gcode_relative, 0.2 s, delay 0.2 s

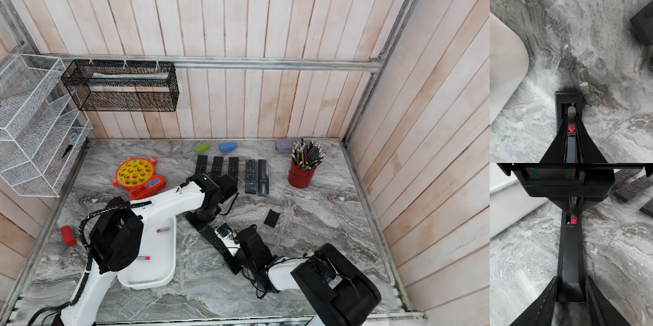R 266 -58 21, 50 58 -64, 76 -65 0, 40. L 351 34 33, 16 21 -97, 77 -64 -1, 10. Camera -86 -97 879, 64 -1 -77, 2 -100 3

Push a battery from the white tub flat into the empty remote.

T1 G91 G1 X0.0 Y1.0 Z0.5 A-0.1 B0.0 C-0.2 S27.5
T2 G91 G1 X-1.5 Y-0.7 Z-0.4 A-0.1 B0.5 C0.2 S24.5
